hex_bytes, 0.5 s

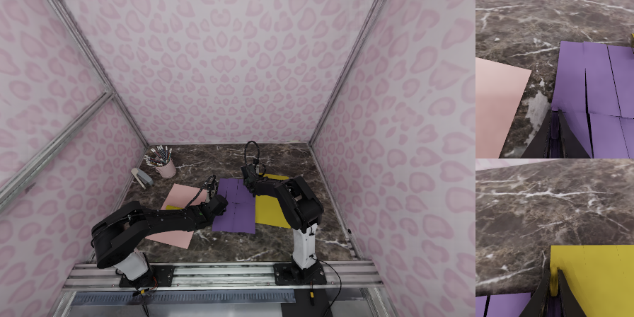R 88 785 503, 11 72 69, 99 1 -17, 8. L -120 775 349, 4 71 70, 100 -6 1, 8. Camera 802, 0 77 64, 100 0 0

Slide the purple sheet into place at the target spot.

7778717878EF80370CFB78098197FE800800800F9F
